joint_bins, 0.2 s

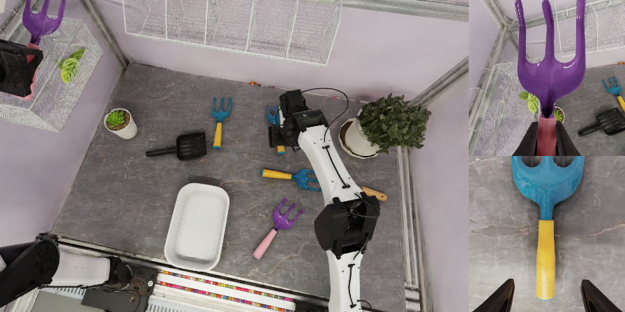R joints 22 144 132 -63 3 7, 513 -104 54, 26 6 -97, 24 -97 1, 69. L joints 20 98 139 -74 10 22, 391 414 463, 83 12 -55, -2 -97 -24, 19. Camera 152 -2 781, 35 7 -94, 19 -98 0

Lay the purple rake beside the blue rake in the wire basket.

128 128 128 128 128 128 190 153 132 115 156 137 131 0
